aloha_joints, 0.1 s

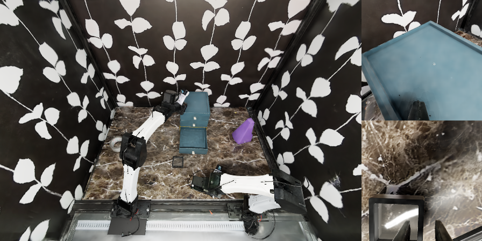R joints 73 83 44 -56 20 99, 112 -129 43, 30 -16 -94, -44 -90 1, 30. L joints -22 122 111 -16 16 10, 554 18 235, 66 -59 -46, -67 -74 0, 0. Camera -113 52 907, 62 -1 -78, 0 -100 1
[-0.385, 2.137, 1.937, -0.288, 0.277, 0.174, 0.00, 1.281, 1.443, 0.771, -0.971, 0.350, 1.734, 0.31]

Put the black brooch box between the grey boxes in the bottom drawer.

[-0.381, 2.149, 1.925, -0.357, 0.273, 0.169, 0.00, 1.286, 1.501, 0.743, -0.899, 0.348, 1.777, 0.32]
